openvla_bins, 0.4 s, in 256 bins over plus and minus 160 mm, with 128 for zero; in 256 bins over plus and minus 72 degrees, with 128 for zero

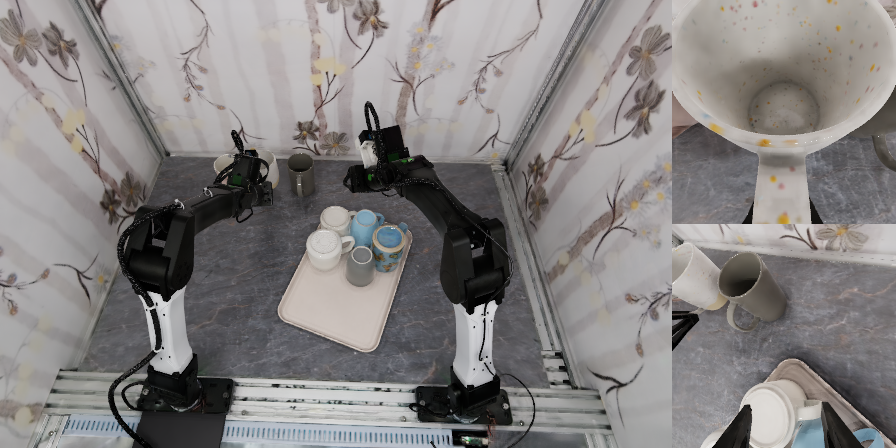R 49 -111 975, -48 0 88, 87 -11 48, 47. L -216 -91 1074, 7 -14 99, 100 -3 -7, 15. Camera 921, 0 -56 -83

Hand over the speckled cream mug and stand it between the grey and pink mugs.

167 147 120 96 154 155 128 131 136 159 126 129 129 0
